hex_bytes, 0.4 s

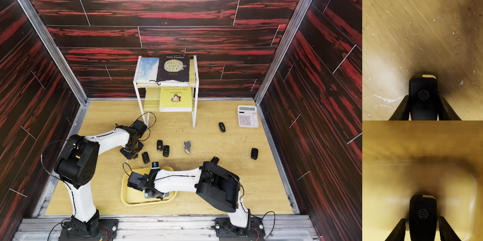R -99 868 271, -2 97 25, 100 0 9, 46. L -251 874 464, -19 97 17, 63 -1 77, 33. Camera 891, 1 79 62, 100 -1 0

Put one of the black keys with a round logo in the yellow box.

8DC87752D8107EE7D57CA7FA7CA6997EA7FF869C7F
